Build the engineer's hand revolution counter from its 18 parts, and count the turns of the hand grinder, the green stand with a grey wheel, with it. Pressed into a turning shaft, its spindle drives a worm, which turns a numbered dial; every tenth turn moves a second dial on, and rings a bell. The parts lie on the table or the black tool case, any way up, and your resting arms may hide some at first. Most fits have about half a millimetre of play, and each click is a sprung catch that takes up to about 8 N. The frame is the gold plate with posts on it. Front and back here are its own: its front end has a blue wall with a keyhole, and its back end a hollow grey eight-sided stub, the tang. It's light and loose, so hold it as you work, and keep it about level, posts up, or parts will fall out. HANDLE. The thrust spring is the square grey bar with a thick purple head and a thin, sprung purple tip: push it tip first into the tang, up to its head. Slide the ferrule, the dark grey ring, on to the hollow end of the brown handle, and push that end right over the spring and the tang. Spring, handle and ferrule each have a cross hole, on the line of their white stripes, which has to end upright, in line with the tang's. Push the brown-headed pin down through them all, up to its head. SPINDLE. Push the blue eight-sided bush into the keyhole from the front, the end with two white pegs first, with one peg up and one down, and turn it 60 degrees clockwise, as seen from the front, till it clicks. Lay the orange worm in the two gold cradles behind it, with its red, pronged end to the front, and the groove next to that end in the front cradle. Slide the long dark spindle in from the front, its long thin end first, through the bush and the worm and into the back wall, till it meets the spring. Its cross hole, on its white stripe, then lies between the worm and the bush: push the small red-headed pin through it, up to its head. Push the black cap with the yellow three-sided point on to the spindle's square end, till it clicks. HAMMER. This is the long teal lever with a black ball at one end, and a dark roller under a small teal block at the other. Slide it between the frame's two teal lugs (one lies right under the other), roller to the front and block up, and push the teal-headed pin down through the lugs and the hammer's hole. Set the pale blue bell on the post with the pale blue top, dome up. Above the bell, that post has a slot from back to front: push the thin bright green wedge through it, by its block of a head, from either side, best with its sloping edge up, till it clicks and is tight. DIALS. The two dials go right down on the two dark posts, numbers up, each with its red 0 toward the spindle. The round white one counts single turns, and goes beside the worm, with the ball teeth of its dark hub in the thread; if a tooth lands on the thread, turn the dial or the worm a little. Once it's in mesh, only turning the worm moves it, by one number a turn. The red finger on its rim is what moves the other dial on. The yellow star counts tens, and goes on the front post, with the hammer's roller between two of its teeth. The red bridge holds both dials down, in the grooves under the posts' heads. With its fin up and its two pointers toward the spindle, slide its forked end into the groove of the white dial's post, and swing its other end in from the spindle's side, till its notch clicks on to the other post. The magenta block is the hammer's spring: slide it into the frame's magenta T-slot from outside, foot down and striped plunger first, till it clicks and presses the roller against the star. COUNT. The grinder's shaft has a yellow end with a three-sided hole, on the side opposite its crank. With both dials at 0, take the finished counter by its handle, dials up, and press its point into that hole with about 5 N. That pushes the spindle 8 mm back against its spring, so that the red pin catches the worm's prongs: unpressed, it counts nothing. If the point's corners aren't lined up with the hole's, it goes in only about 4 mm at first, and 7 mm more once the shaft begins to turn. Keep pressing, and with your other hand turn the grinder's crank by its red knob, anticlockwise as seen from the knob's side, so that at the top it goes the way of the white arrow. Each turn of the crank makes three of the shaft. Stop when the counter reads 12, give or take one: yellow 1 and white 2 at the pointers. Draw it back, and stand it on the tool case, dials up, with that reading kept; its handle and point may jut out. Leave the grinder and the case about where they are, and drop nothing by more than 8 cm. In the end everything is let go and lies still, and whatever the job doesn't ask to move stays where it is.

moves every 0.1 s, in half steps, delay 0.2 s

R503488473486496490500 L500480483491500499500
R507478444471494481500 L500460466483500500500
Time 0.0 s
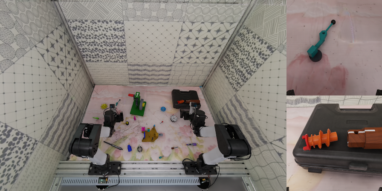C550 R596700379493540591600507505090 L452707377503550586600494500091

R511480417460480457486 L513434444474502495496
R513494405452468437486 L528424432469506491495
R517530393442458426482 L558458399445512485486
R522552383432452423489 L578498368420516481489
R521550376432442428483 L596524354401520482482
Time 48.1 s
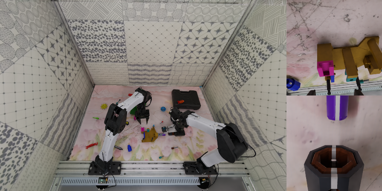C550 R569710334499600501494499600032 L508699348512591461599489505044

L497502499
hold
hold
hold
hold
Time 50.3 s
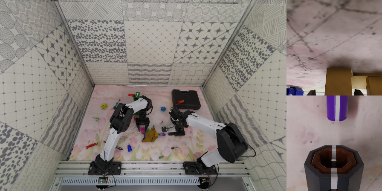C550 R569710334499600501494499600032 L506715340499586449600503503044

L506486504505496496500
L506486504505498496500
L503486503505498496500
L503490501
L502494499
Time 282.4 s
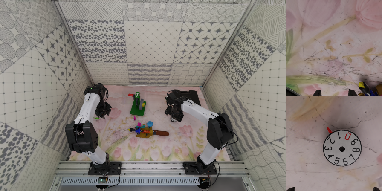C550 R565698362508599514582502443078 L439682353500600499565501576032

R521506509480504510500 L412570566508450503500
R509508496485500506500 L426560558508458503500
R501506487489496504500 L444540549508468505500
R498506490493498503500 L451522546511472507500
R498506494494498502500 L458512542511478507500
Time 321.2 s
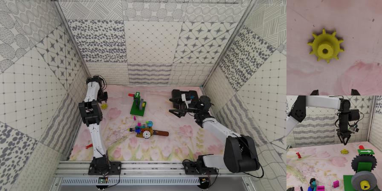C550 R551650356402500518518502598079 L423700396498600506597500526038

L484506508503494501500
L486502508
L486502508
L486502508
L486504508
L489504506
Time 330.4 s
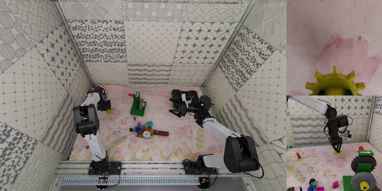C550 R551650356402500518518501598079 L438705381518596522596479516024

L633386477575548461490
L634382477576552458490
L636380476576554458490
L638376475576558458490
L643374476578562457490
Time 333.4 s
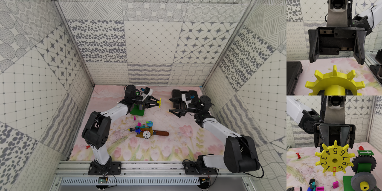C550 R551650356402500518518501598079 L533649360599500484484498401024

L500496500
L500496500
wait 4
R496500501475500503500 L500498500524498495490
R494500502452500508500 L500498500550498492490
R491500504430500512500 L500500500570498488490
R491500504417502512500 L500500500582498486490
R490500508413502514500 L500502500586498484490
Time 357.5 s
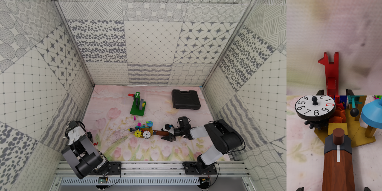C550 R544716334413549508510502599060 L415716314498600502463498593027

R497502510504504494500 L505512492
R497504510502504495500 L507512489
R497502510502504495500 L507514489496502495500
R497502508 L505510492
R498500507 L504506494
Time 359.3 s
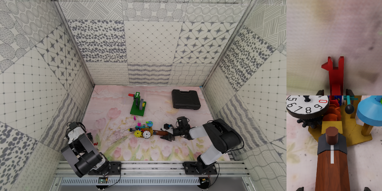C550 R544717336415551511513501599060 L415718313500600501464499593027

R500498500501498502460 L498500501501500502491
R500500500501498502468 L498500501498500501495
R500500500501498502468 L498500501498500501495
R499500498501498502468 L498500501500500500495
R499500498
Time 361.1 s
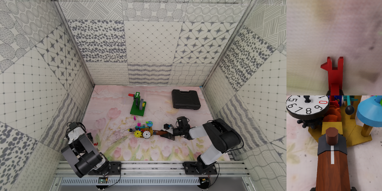C550 R544716336414551510512500599032 L416718313500600501465499593007

L562448506500576500494
L579460506497594499494
L582466503495598498494
L581468504496600500494
L578468509496602501494
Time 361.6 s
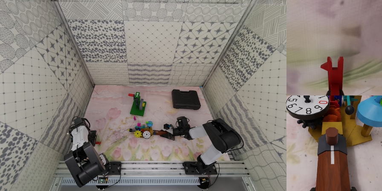C550 R544716336414551510512500599032 L424710316500600502502498600007

L576468509499602503494
L574468510499602503494
L573468511500602504494
L571470512501602504494
L571472513501602504494
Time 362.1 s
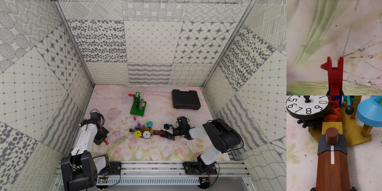C550 R544716336414551510512500599032 L440706319501600500565499576007

L569474512501604504494
L571476513500604504494
L572476515501604504494
L572478515501606504494
L572480515501606504494
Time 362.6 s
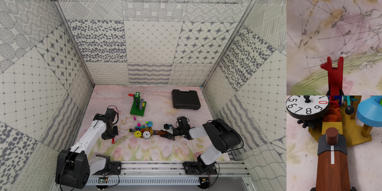C550 R544716336414550510512500599032 L456701323500600501598500517007

L570480516503606501494
L573482517503608501495
L573482517503608501494
L577484516503610501494
L572486515503604501494
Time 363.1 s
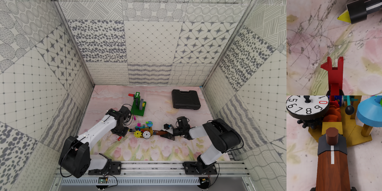C550 R544716336414550510512500599032 L471699327500600501587501451007

L568486515503598501494
L563486514503592501494
L563488514503590501495
L557490510503584501495
L554490507501576502495
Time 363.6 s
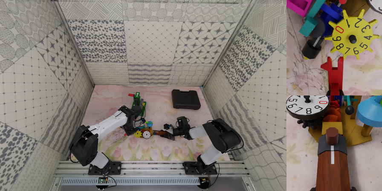C550 R544716336414550510512500599032 L486697331499600502542502409007

L547492506500568500495
L543492505500560500495
L536492504500552500495
L532492501500546500495
L530492499500540500495
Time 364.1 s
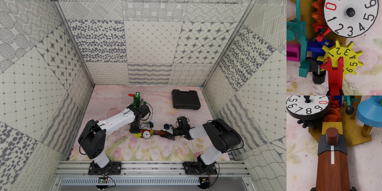C550 R544716336414550510512500599032 L496697334499600503500503400007

L527494498500536500495
L525494497500532500495
L523496498500528500495
L523502500499524498495
L522508500499522498495
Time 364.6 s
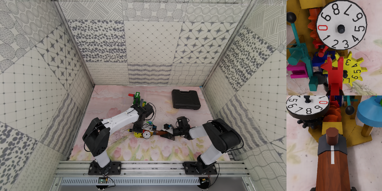C550 R544716336414550510512500599032 L501697335499600504478503402007

L516516498499516498495
L513520495499510498495
L511516494499506498495
L507512491
L505508490
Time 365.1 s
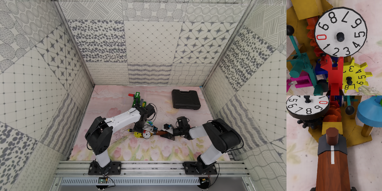C550 R544716336414550510512500599032 L503699336499600504470503405007

L504506488
L502506489
L502506489
L503504490
L502502493
L502500495
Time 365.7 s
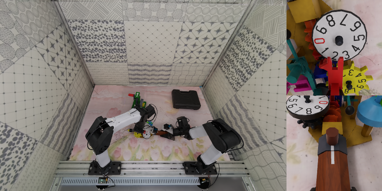C550 R544716336414550510512500599032 L503700336498600503469503405007

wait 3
L502504499
L501510497
L501514497
L502516499501500502495
L504516500
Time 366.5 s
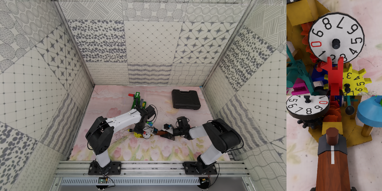C550 R544716336414550510512500599032 L503701335499600503468502405007

L503518501
L503514501
L503508503
L505504502
L503502503
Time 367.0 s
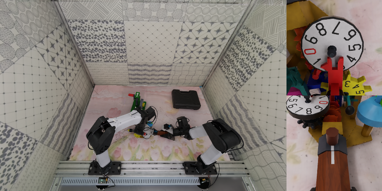C550 R544716336414550510512500599032 L503704334498600503467502406007

L501502504
L500502504
L500502504
L500500504
L500500504
L500498504
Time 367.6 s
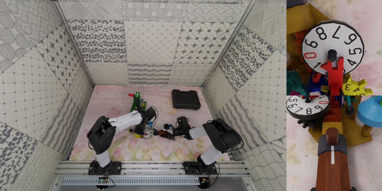C550 R544716336414550510512500599032 L504705334498600503467502406007

L500498504
L500498504
hold
hold
hold
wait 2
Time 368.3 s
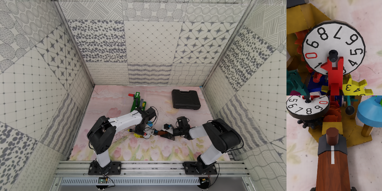C550 R544716336414550510512500599032 L504705334498600503468502405007

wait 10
L502500499
L502500499
L503500497
L503502497
L503502497
L504502499
L506502500
L506500500
L506500498
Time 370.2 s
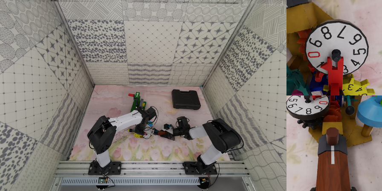C550 R544716336414550510512500599032 L504705335498600503468503405007

L505498496
L505498496
L505498496
L504500494
L505500496
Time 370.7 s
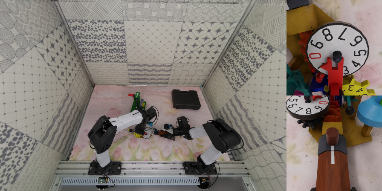C550 R544716336414550510512500599032 L505704335498600503468502405007

L505502496
L505502496
L503502497
L504502499
hold
L504502499
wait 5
L506500498
L509500496
L513500495
L513500495
R502502506499504498490 L505502492496498500495
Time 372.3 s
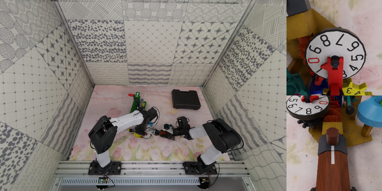C550 R544716336414550510512500599032 L506704334498600503467502405007

R505506509500506494490 L499502487494498500495
R509510512500508494490 L495502482492498501495
R513512517499512492490 L493504477488498502495
R513512517498512490490 L493504477488500502494
R514512520500514489490 L491504471486500503495
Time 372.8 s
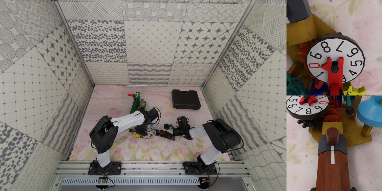C550 R544716336414550510512500599032 L507704333497600503468502405007

R516512526502516489490 L489504466484500504495
R517512532502518489490 L487504460481500505495
R519512538504520488490 L486506456478502504494
R519512538504520488490 L485506454478502504495
R519512538504520488490 L485506454478502504495
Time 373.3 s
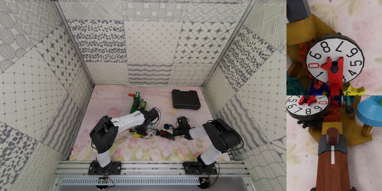C550 R544716336414550510512501599032 L507704333497600503470502405007

R519512538504520488490 L486506456479502506495
R517510532504518488490 L488504462482504505495
R514508527503514490490 L490504468484504504495
R510506522503512492490 L492504473488504502495
R508504516502508495490 L492504479490504502495
R505504513502506495490 L494502485492504501495
R504502509503504497490 L496502491496504500495
R502500506503502497490 L499502496497504499495
R500500500502500499490 L501500502499504498495
R499500498 L501500504501506497495
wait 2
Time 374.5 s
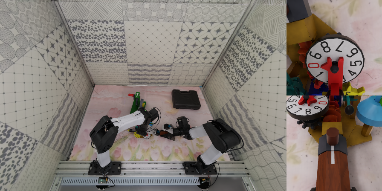C550 R544716336414550510512501599032 L507704333497600503470502405007

hold
hold
L499500498499496496495
L501502497498490494495
L500502496497486493495
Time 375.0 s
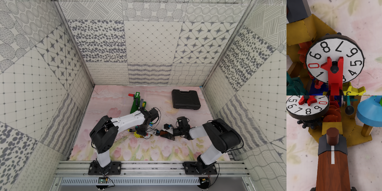C550 R544716336414550510512501599032 L507704333497600503468502405007

L502502493499482492494
L501502491499478492495
L501500491499476492495
L501500491498476494495
L501500491498476494495
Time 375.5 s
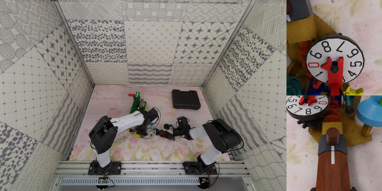C550 R544716335414550510512501599032 L507705333499600503474502403007

L501500491498474494495
L499500492500474494495
R506506511500506496490 L495502481493478498495
R514514520498512490490 L490504468487484501494
R521522526499518485490 L485504454480488503494
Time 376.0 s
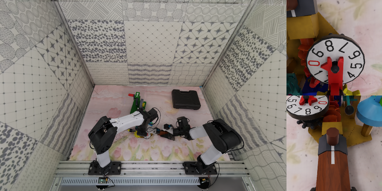C550 R544716336414551511513500599032 L507705332500600502485502401007

R528528534499522481490 L482506443476490505494
R532526545501528480490 L479506433471492507494
R537524557504532477490 L472506421465496509494
R541524568506538476490 L468506410459496511494
R546522581508542476490 L463504396454496513494
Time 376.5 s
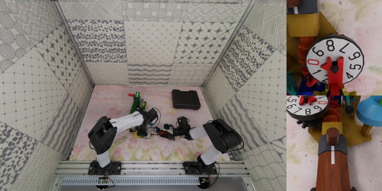C550 R544716336414551511513500599032 L507705331500600501491501400007

R545522579508542476490 L463504396454496513494
R545522579508542476490 L463504398454496513494
R545522579508542476490 L462504399454496513494
R545522579508542476490 L462504399454496513494
R537524559505534479490 L471504419465498509494
R530526544501526480490 L478504438472498506494
R525526531497520482490 L483504451478498504494
R525526531497522482490 L483504451478498504494
R520520524499516485490 L487504460484500502494
R514516520498512490490 L490502469488500502494
R510512515499510492490 L493502475492500501494
R509510512500506494490 L495502481494500500494
R505506509499504496490 L495502487496500500494
R501504504499502498490 L497500493499500498494
R498500501500498500490 L499500498501500497494
R497498499 L501500502503500497494
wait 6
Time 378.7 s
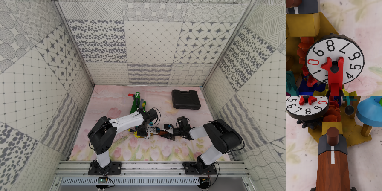C550 R544716336415551511513500599032 L507705332500600502491502400007

hold
hold
hold
L499500498500500500515
L499500498500500500515
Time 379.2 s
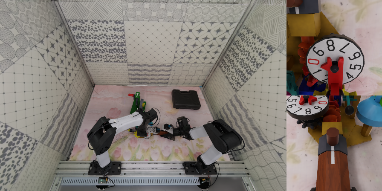C550 R544716336415551511513500599032 L507705332501600502491502400007

L499500498500500500512
L499496498
L497496499
L497496499
L497496499
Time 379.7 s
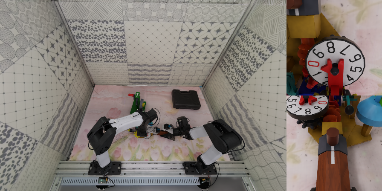C550 R544716336415551511513501599032 L507705332502600503491503400021

L500496500
L495472498497500503500
L491448493496502506500
L490436508498512507500
L486438520500522506500
L477456536504536509500
L468472551504544511500
L461488566508554514507
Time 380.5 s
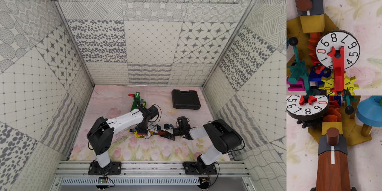C550 R544716336415551511513500599032 L508696333501600502485502401021

L461498577508562516507
L456512598510576520509
L452520617511588524506
R502486489497494499490 L454528614512584521500
R505472479495490498490 L460534603512576519500
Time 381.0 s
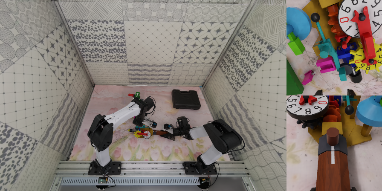C550 R544716336415551511513500599032 L501693347498600507454505411031

R513470473496474500490 L473532581510562515500
R518478468497458503490 L481530569509550512500
R516484470495450508490 L484530560506538511500
R515490462492446512490 L484530553504530511500
R511492451486450514490 L487524539504520509500
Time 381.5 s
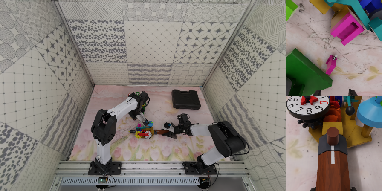C550 R546713337417556505504497600032 L495698362494599513424504435032

R511490444484454515490 L493518526503514507500
R510492441482460513490 L496510517502508506500
R508492443480464514490 L496510512501504504500
R509492450479470512490 L495510510
R508492454479474512490 L495510510
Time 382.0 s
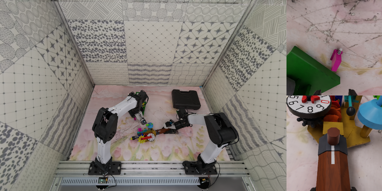C550 R549713339419557486478493597032 L493700366494599515418504443032

R505500457479482512490 L495510508
R504508460478488510490 L497508508
R503516458476494509490 L498504505
R504522460475496507490
R502518461476498505490
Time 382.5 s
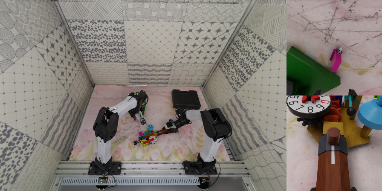C550 R549714339420555476466491594032 L493702367492599515417502444032

R503512463479498502490
R504508466481498501490
R504508466481498501490
R504508466481498501490
R504508466481498501490
R504506466483498500490
